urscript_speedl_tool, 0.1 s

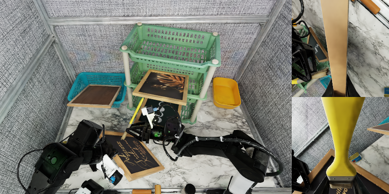R -73 637 353, -99 -6 14, 6 67 74, 37. L -128 630 244, 44 82 35, -64 57 -51, 14. Camera 893, -1 77 64, 100 1 0

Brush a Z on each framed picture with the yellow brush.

speedl(in_tool([-0.004, 0.001, 0.002, 0.00, 0.00, 0.00]), a=5) # right
rq_move(255) # right
speedl(in_tool([0.000, 0.000, 0.000, 0.00, 0.00, 0.00]), a=5) # left
rq_move(255) # left
